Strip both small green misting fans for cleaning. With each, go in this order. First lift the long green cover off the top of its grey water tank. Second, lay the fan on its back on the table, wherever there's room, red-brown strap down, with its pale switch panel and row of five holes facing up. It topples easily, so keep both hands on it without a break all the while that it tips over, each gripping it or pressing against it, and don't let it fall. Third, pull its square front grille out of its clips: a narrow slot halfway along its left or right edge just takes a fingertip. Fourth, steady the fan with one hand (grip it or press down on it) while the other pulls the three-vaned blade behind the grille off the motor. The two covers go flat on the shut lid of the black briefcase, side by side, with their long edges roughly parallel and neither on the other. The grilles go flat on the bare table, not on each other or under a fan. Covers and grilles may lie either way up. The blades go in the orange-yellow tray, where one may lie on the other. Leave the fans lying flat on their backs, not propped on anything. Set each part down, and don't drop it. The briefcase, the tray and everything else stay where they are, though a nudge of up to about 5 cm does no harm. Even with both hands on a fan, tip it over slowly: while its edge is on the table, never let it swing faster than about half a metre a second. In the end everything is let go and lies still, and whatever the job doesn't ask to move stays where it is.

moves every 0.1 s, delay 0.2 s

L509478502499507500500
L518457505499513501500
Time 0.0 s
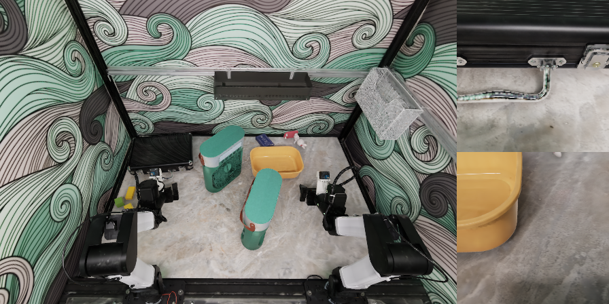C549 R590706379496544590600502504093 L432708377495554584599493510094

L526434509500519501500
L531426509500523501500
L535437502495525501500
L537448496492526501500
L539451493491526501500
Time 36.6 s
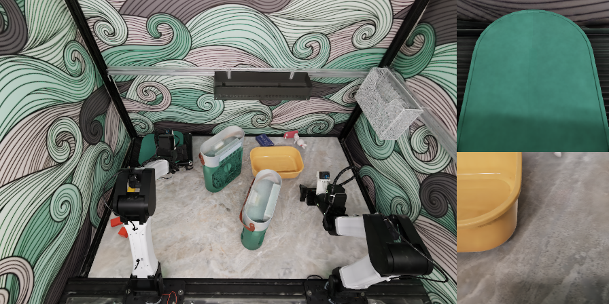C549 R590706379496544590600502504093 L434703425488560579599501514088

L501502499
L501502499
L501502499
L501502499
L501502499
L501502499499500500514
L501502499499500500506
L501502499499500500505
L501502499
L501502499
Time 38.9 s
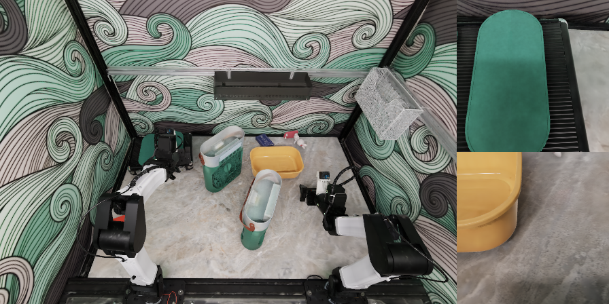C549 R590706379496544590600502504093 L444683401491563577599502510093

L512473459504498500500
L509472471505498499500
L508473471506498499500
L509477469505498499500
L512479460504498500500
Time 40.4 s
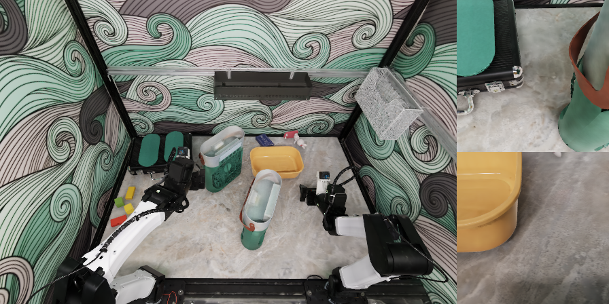C549 R590706379496544590600502504093 L466669367501558581600502498093

L510480473504498498500
L516474468505499497500
L511474476506498497500
L508472478506497496500
L509470477506497496500
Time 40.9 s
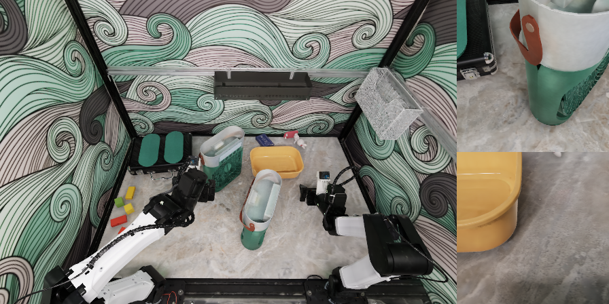C549 R590706379496544590600502504093 L476666355507558581600502490093

L516467471506499495500
L509469478506498495500
L506471479506496495500
L507473476506496495500
L515471470506498495500
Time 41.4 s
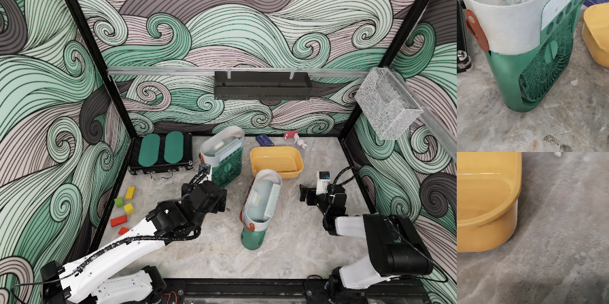C549 R590706379496544590600502504093 L483661346510557581599501486093

L508475479506497495500
L506478482505496496500
L507480479506496496500
L516476472506498496500
L509478480506497495500
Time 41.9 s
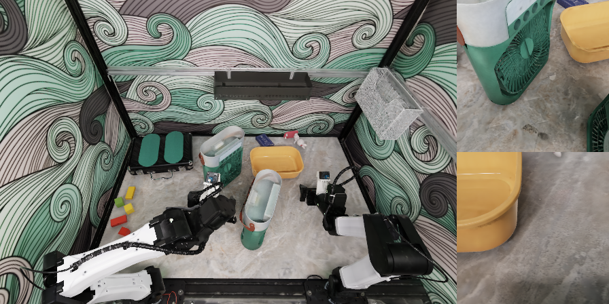C549 R590706379496544590600502504093 L492657335516555582598500481093

L506480483506496495500
L507481482507496495500
L517480474508498495500
L511481482507497495500
L510485485507496495500
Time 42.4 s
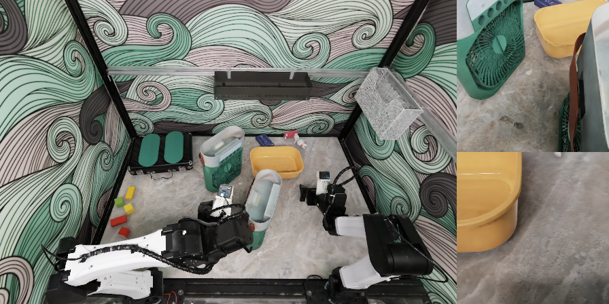C549 R590706379496544590600502504093 L503654324522552583597499474093

L511487485508496496500
L518488481508497496500
L514489485507498496500
L509491493506496496500
L505492498506495496500
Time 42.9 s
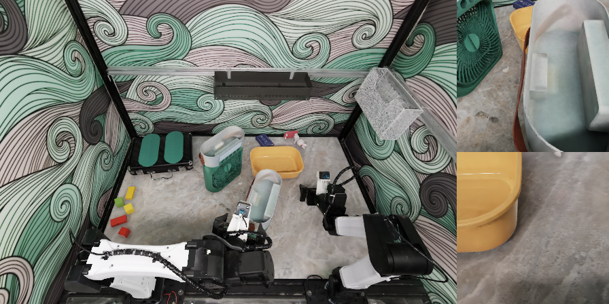C549 R590706379496544590600502504093 L513656314525549584596502471093

L507493499506495496500
L507494498505496497500
L505491498505497496500
L504488499505497496500
L502488500505497496500
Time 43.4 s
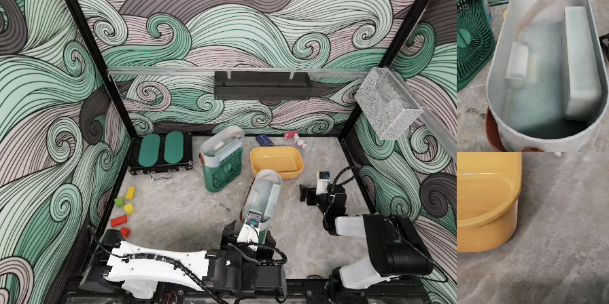C549 R590706379496544590600502504093 L517660312522548585596503473093

L503488500505498496500
L502489500505498497500
L503489500505498497500
L502487501505498496500
L500485502505498496500
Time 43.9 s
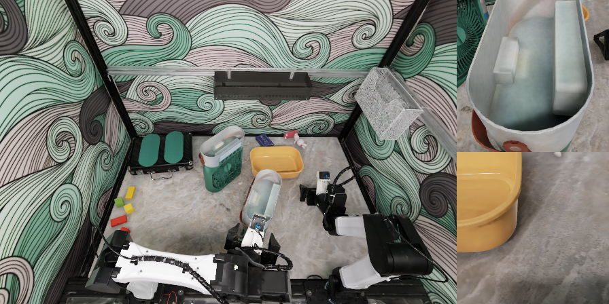C549 R590706379496544590600502504093 L520662311522547585596504473093

L498483503505498495500
L498483503504498495500
L498483503504498495500
L498483503504498495500
L498485502504498496500
L497489501503498497500
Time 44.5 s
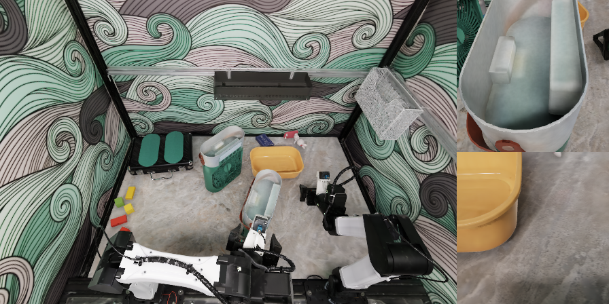C549 R590706379496544590600502504093 L520661311522545586596504474093

L497493501
L496497501
L497499501
L498499500
hold
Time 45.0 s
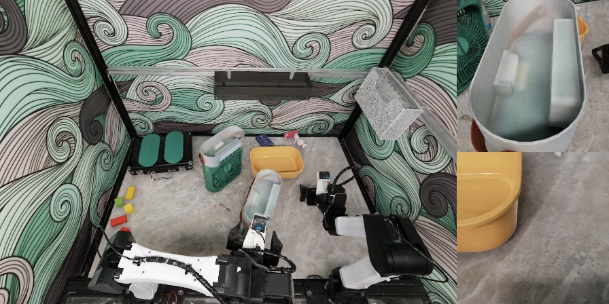C549 R590706379496544590600502504093 L520658311522542588597502475093

hold
hold
hold
hold
hold
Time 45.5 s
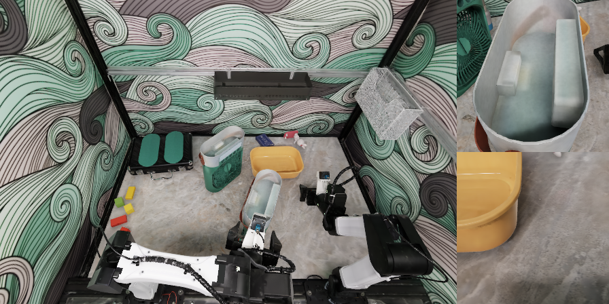C549 R590706379496544590600502504093 L520658311521542588597502476093

hold
L502506504503497499500
L504511508506493498500
L507516512509490498500
L509523513512488499500
L508522515512487499500
L505517517512487499500
L503511518512487498500
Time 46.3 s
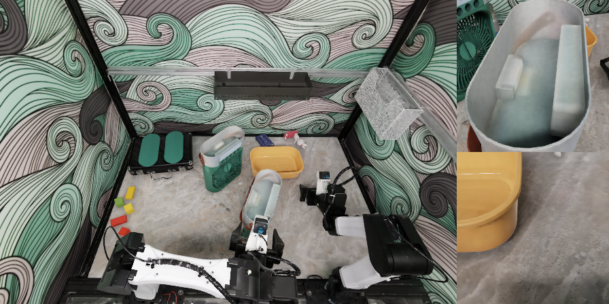C549 R590706379496544590600502504093 L522663314514534593599501485093

L502509517512488499500
L500508513509491500500
L498508512506493502500
L496506512504494503500
L497505513503494503500
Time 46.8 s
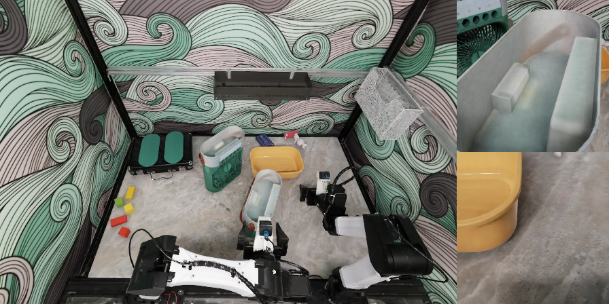C549 R590706379496544590600502504093 L524665318503524597600497497093

L498508513502494505500
L498510513502494506500
L499511512502494506500
L498510510501496506500
L497509506501497506500
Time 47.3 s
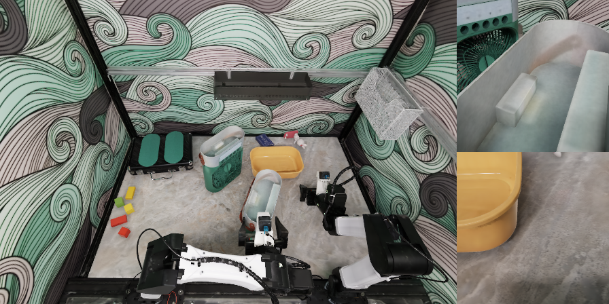C549 R590706379496544590600502504093 L525665322497523597600495504093

L497508504501498506500
L498508503501499506500
L499509503501499506500
L499510504501499507500
L499509503501499506500
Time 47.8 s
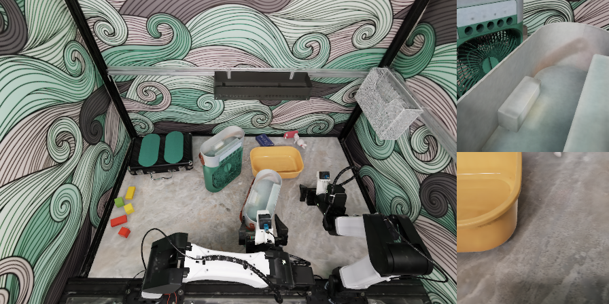C549 R590706379496544590600502504093 L524665323495522597600495506093

L498506502501499505500
L498502501
hold
hold
hold
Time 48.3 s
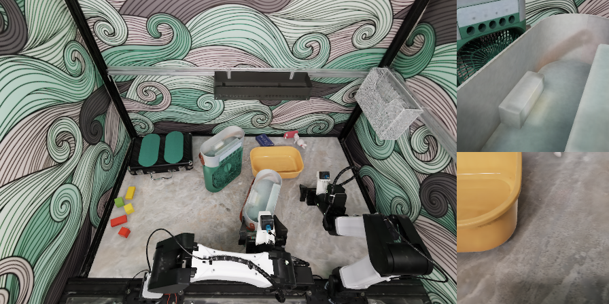C549 R590706379496544590600502504093 L524667324493521598600500507093

hold
L500500500499500499495
L500500500499500500495
L500500500499500499490
L500500500499500499490
L500500500499500499495
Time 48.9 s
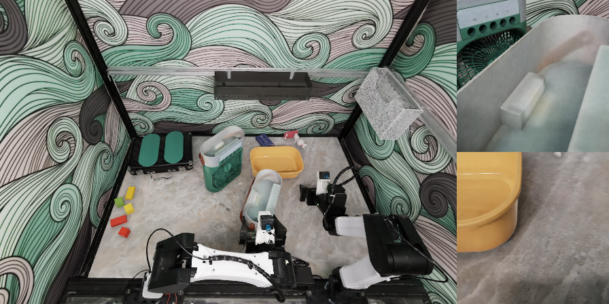C549 R590706379496544590600502504093 L524667324493521598600501507089

L500500500499500499495
L500500500499500499495
L500500500500500499505
hold
hold
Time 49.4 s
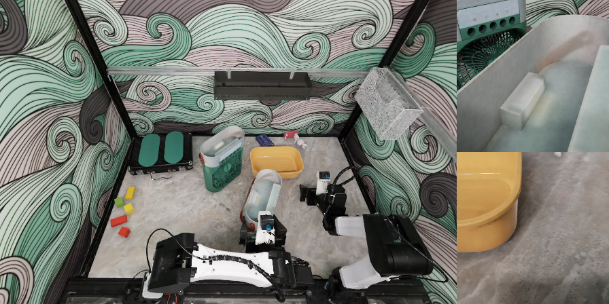C549 R590706379496544590600502504093 L524667324493521598600501507089

R491492494501492501500 L496500500499504499500
R482484488502485502500 L492500500499507499500
R474478482503478503500 L484500500499513499500
R469478478503474503500 L482500500498519500500
R466484475501471503500 L483500501498523500500
R463488473499469503500 L490499502498526500500
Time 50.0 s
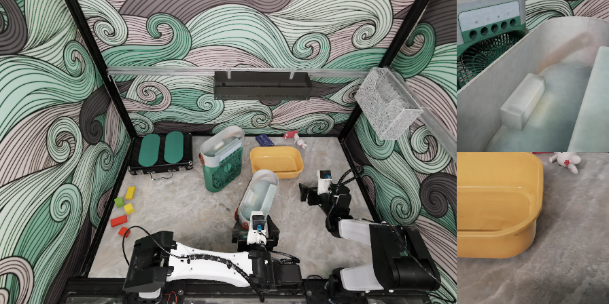C549 R586698376482538591598503518093 L515667324502520598600500498089

R463488471499469503500 L497499503499528501500
R462486470500469503500 L498499503499530501500
R462482471501469504500 L498499502500532502500
R463479472502469504500 L497499501500533502500
R464475472502469504500 L497499500500533502500
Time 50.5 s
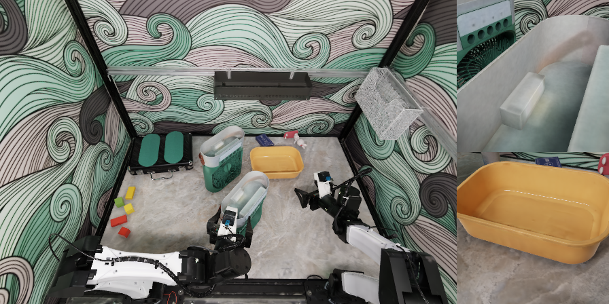C549 R575691368453535581587506549093 L503667327528521594596499471089

R464473471503469504500 L497500499500533501500
R465473470503469504500 L497500497500534501500
R465475468503469505500 L497500496500535501500
R466476467503469505500 L505500491500529501500
R466475466503469505500 L513500486500522501500
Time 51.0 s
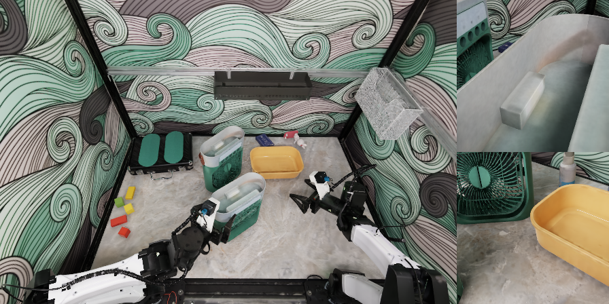C549 R564681360427528563566506575093 L493667332554522581583499445089

R466473465503468505500 L519497484500517499500
R466473465503468506500 L518497485500514499500
R469476466502470506500 L515497488500511498500
R473482468501473506500 L513497490500509498500
R478485471500477505500 L511498491499508498500
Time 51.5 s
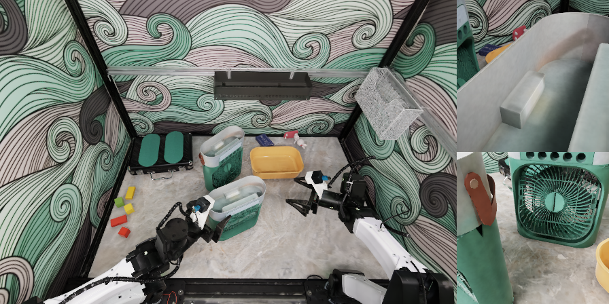C549 R553671352409522536537502593093 L492667332562522575577501436089

R485490478499484504500 L509498493499506498500
R487491480499487504500 L506497496500503498500
R489492482498488504500 L503497498
R489490483498488504500 L501497501
R490489486499489504500 L499497502
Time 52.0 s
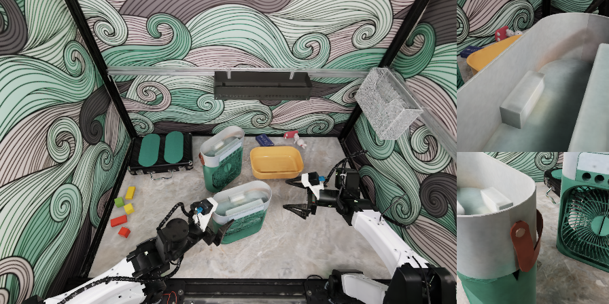C549 R548668346404519519520501598093 L496667329568522570571500430089

R490490486499490504500 L498497503
R491492486498490504500 L498497503
R491491486498490504500 L498497503
R492491487498491504500 L498497503
R494493489498493504500 L498498503
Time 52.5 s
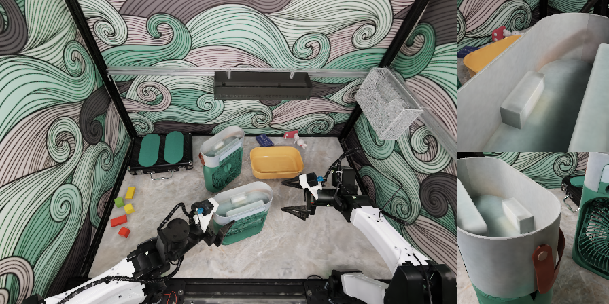C549 R545665343402517511511499599093 L496667329569522569571500430089

R496495490497494503500 L498498502
R497495492497495503500 L499497502
R497495493497496503500 L499498502
R497495493497496503500 L499498502
R498496494498497502500 L498498502
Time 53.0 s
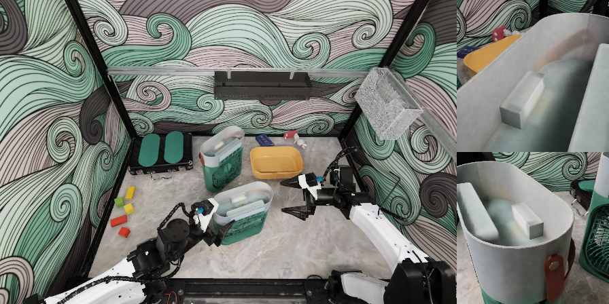C549 R544664342402516508508499600093 L496667329568522569571500430089

R499497496498498502500 L498498502
R499498498 L498498502
L499498501
L499498501
L499498501
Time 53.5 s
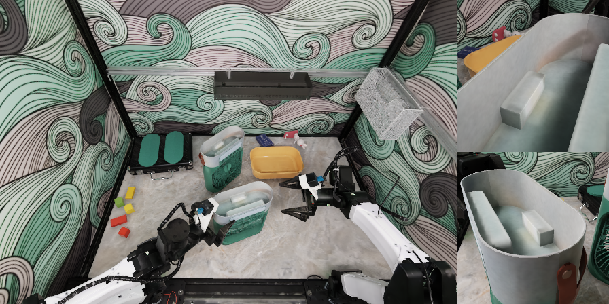C549 R543663340401514504505501600093 L496667329568522570571500430089

L499498501
L499498500
hold
hold
hold
